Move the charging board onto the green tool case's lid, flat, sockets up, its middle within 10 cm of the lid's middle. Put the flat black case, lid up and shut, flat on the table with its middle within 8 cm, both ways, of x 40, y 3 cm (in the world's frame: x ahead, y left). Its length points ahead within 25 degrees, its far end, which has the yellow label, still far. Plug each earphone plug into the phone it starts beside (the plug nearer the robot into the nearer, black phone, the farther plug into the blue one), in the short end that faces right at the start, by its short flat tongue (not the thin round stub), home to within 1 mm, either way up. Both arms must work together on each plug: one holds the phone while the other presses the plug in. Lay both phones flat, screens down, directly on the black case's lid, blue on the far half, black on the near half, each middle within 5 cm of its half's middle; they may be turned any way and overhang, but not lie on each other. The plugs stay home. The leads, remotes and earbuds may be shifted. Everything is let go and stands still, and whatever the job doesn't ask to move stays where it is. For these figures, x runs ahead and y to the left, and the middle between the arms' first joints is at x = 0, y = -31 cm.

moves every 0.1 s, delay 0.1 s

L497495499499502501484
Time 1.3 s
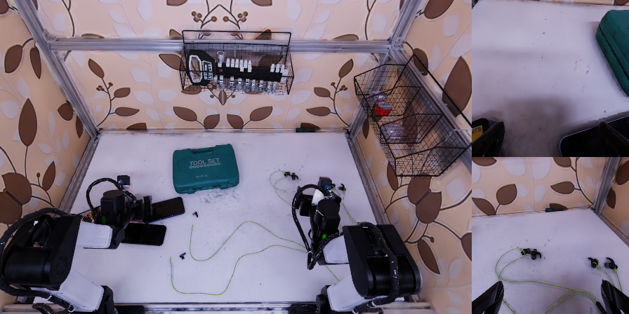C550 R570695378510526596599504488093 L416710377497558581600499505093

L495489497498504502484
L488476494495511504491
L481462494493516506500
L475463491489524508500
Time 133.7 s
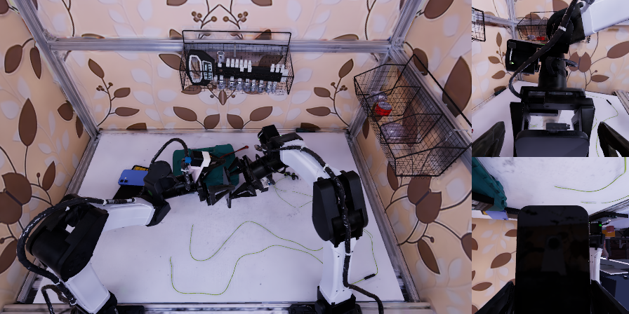C550 R497675368416549476527499404071 L499662370596498529529500404092

L500520499
L499516497
L499513497
L499514497
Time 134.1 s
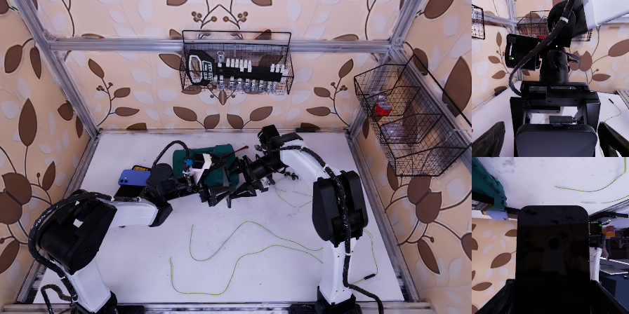C550 R497675368416549476527499404071 L499663370596497529529502404092

L500516497
L499516497
L500515497
L500509498
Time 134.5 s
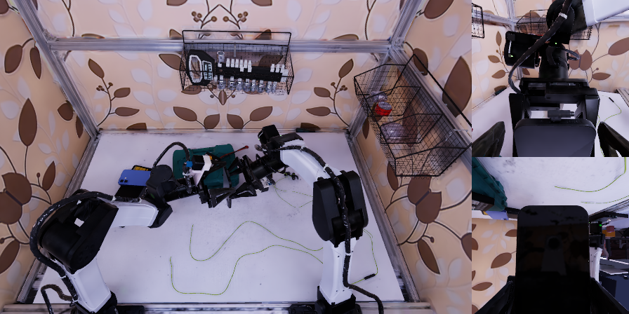C550 R497675368416549477526499404071 L499666369596498529529502404092

L500503499
hold
L501500500500500500460
L501500500499500500460
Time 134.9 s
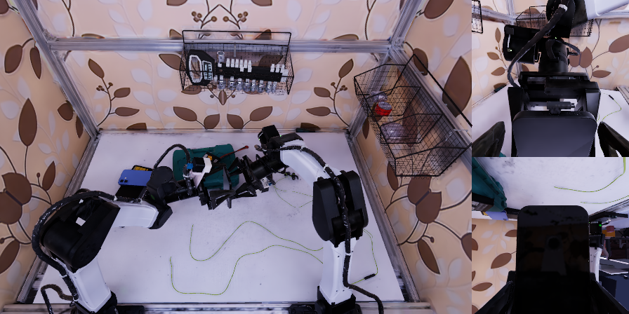C550 R497676368416549476526499404071 L498667369596499529529502404075

L500500500499500500476
L500500501499499500480
L500500501499499500480
L500500501499499500480
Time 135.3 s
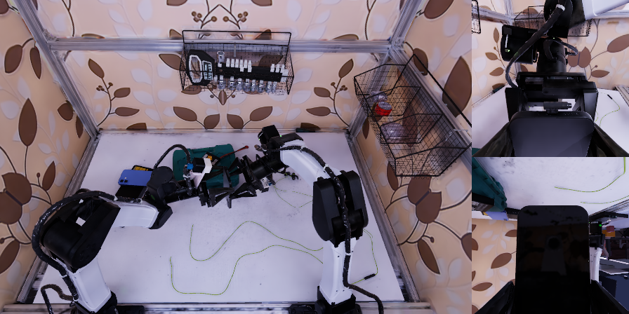C550 R497676368416549476526499404071 L499667369596499528528502404071

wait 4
R500499500500500500523
R500500500499500500523
R500500500500500500518
R501503501 L500496499
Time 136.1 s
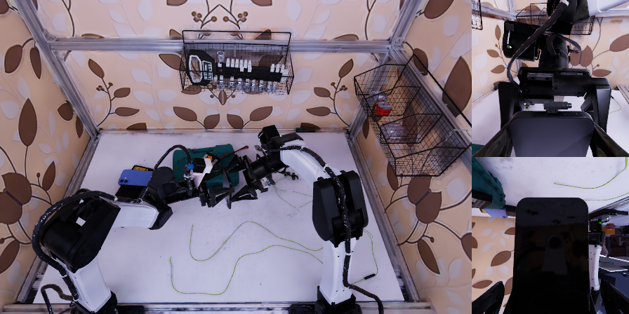C550 R497675367415546476527499404092 L499668369595501530530500405071

R501504501 L501494498502502499490
R501504501 L500494498502502498490
R504502502 L497495497502502498490
R507500503 L493495496
R515496504 L482495495503499502490
